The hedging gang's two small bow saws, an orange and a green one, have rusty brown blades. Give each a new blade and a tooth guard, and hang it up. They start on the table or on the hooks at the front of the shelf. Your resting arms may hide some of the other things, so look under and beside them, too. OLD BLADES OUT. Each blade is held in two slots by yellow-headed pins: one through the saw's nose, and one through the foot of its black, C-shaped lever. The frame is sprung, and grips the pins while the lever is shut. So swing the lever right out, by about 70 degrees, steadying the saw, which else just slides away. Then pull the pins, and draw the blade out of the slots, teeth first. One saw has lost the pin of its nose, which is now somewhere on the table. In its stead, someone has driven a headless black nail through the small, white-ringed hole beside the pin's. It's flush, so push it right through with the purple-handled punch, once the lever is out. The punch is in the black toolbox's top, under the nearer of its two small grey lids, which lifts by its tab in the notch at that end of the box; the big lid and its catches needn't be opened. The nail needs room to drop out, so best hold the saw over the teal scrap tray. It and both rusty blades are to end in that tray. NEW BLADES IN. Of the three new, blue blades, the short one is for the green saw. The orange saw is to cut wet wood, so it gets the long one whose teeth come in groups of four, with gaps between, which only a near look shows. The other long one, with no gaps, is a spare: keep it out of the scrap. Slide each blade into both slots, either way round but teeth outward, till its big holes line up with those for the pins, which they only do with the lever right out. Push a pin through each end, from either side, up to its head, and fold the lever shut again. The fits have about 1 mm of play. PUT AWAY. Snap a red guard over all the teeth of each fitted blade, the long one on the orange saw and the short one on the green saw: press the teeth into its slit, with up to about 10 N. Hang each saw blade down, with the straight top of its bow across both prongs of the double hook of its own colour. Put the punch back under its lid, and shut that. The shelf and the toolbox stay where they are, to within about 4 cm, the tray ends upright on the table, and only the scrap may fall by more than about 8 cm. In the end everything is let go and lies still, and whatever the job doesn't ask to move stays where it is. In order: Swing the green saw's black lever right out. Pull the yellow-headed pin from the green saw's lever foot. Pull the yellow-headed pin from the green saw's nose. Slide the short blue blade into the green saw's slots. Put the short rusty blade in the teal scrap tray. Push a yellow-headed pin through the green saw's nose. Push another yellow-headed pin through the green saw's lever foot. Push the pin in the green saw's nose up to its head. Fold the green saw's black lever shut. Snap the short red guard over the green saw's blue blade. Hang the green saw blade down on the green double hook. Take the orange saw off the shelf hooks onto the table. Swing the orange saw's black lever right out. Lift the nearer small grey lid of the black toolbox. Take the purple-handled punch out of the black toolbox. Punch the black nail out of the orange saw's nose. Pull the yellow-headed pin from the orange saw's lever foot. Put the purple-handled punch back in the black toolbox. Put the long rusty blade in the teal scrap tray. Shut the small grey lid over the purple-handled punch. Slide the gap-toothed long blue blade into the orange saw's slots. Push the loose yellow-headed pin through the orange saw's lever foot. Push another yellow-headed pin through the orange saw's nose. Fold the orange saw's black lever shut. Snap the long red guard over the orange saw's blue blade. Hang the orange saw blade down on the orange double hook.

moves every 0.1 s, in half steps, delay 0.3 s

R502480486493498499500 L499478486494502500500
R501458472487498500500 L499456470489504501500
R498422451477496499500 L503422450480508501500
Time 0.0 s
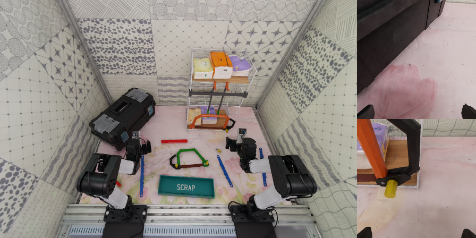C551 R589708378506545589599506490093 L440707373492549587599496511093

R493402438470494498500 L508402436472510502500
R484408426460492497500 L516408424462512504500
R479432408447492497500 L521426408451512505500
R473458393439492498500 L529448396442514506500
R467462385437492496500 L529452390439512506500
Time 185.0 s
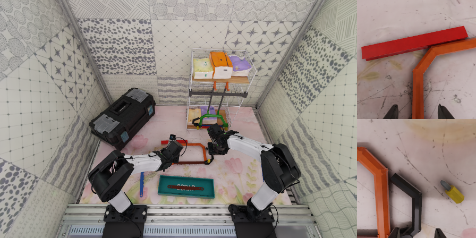C551 R554713355504598522600498493037 L489708358508575565599502486043

R494522513 L505528510
R495522512 L505528510
R497524510 L503532505
R498524509 L502534504
R498524509 L502534504
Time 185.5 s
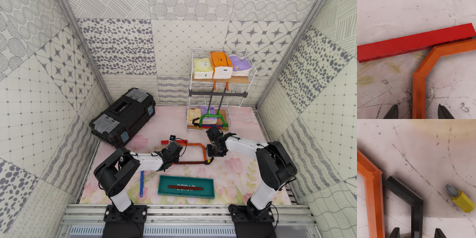C551 R554719355504598521600497493037 L489713360508575566599502486043

R499520507 L502528504
R499514507 L500522503
R499508507 L502518501
R499506507 L500518500
R499508504 L498518499
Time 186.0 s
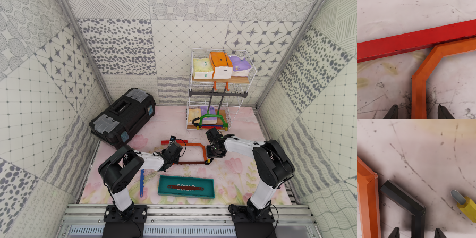C551 R554722355504598521600497493037 L489716361508575566599502486043

R499506504 L498520499
R499504502 L498516499
L500510497
hold
hold
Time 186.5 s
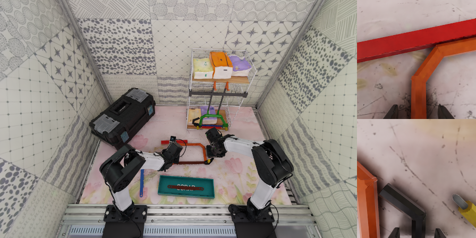C551 R554723356504598522600497493037 L489717362508575565599502486043

hold
R498500499500500500462 L500500500498500499460
R498500499500500500462 L500500500498500499460
R500500500500500500484 L500500500497500500480
R498500499500500500488 L500500500498500499487
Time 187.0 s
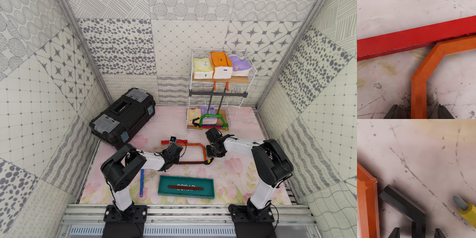C551 R554723356504597522600498494027 L489718361507576565599502486032

R498500499500500500488 L500500500498500499486
R498500499500500500488 L500500500500500500486
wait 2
R504500495500510500490
R506500490500520500490
R514500483500534500490
R521502479500548500490 L500500500499502502490
R523502473499556502490 L500500500
R523502467499558502490
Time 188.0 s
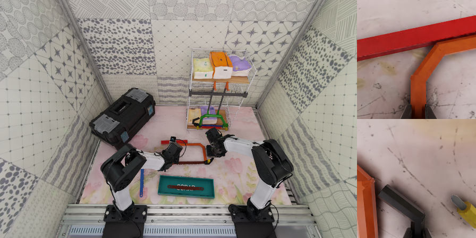C551 R554723356505597522600497491013 L489718362508576565599502486015

R522502466499560502490 L498500499
R521502463497562500490 L498500499499504502490
R518502460497562500490
R515502458497562500490 L498500499
R515502455497562500490 L498500499499506502490
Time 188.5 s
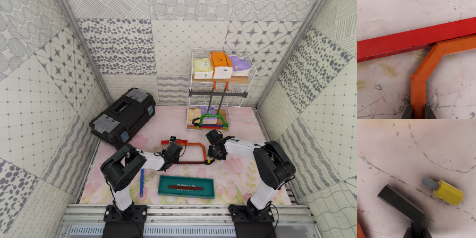C551 R556723353511597520593497463013 L489718362508576565599502486015

R511502454497560500490 L497500497499506502490
R508502454499560502490 L498502496499506502490
R506502453499560502490 L498502496
R504502453499560502490 L498502493
R501502453497558500490 L498502493499506502490
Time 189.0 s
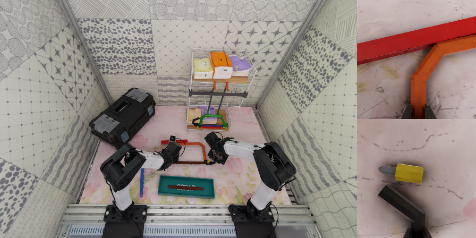C551 R557723349516597516577498437013 L488718363508576565599502485015

R495502454497554500490 L497502495
R494502458496548502490 L498502493
R493502462496544502490 L497502495
R494502474499532502490 L498502496
R492502475499530502490
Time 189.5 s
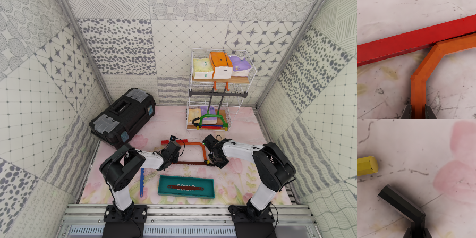C551 R557723344521597510550498413013 L488718363510576565598502483015

R492502475499532502490
R491502474499536502490
R491502479499532502490
R492502485499524502490
R495502490499516502490
